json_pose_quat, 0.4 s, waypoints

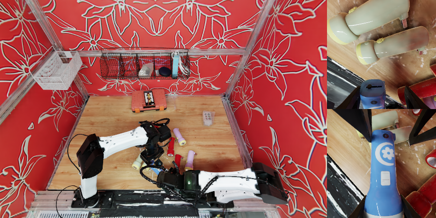R 90 -59 86, 42 41 -81, 71 -71 0, 46. L 171 0 94, -17 0 -98, 69 -71 -12, 63. Camera -127 -66 882, 64 1 -77, 0 -100 -1
{"right": {"position": [0.090, -0.059, 0.086], "rotation": [0.117, -0.879, -0.363, -0.285], "gripper": 0.046}, "left": {"position": [0.171, 0.000, 0.094], "rotation": [0.033, -0.922, -0.378, 0.081], "gripper": 0.063}}

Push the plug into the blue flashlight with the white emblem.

{"right": {"position": [0.083, -0.066, 0.023], "rotation": [0.112, -0.881, -0.363, -0.284], "gripper": 0.028}, "left": {"position": [0.194, 0.003, 0.119], "rotation": [0.017, -0.947, -0.321, 0.031], "gripper": 0.091}}
